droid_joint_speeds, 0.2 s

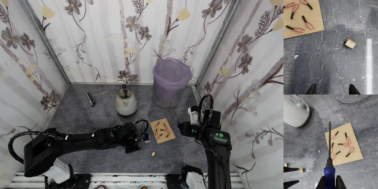R joints -16 48 53 -63 -31 -1, 217 -272 226, 57 38 -72, 5 -90 -44, 14. L joints -59 92 51 -12 11 20, 172 -55 85, 13 -59 -79, -99 -12 -7, 39. Camera -114 -52 864, 65 -2 -76, 0 -100 2

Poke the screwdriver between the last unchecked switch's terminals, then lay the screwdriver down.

[0.00, 0.00, 0.00, 0.00, 0.00, 0.00, 1.00, -0.18, 0.65, 1.07, -0.97, -0.01, 0.55, 0.59]
